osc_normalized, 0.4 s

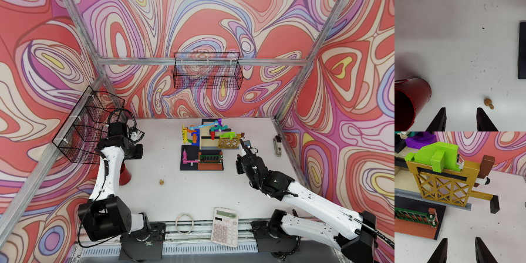R 273 -162 230, 88 5 -48, 13 -98 13, 29. L 309 347 200, 40 -5 -91, -1 -100 5, 32. Camera -123 65 890, 64 -2 -77, -2 -100 1

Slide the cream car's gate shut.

[0.116, -0.183, -0.005, 0.107, -0.004, -0.138, 0.34, 0.000, 0.000, 0.000, 0.000, 0.000, 0.000, 0.27]
